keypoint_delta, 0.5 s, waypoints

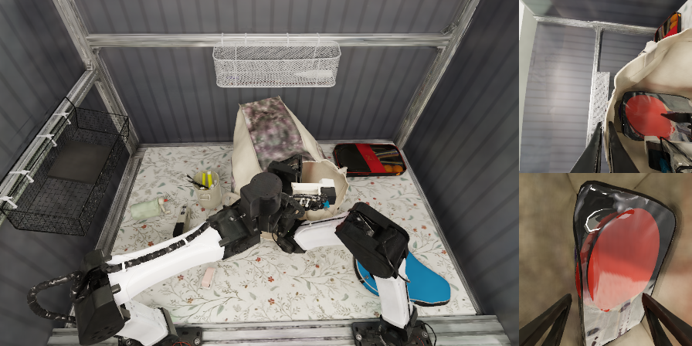R 29 677 565, -9 -4 100, 99 -6 9, 94. L 89 483 445, 46 1 89, 9 99 -6, 7. Camera 865, 0 77 64, 100 0 0

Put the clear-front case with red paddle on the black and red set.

R483510522511498504503496497 L500499500500491501501505500
